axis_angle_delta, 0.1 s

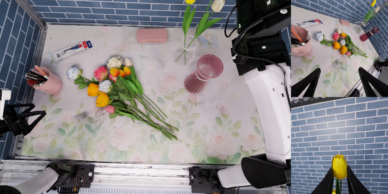R 559 -213 519, 97 7 25, 9 -99 -6, 27. L 236 380 196, 59 -59 -54, -35 -80 49, 92. Camera 146 -9 747, 26 0 -96, 3 -100 1

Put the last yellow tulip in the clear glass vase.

right position: 2.7 1.1 -0.6; rotation: -0.89 0.46 0.00 1.5; gripper: 2.4
left position: 0.0 0.0 0.0; rotation: 0.03 -0.94 0.35 0.1
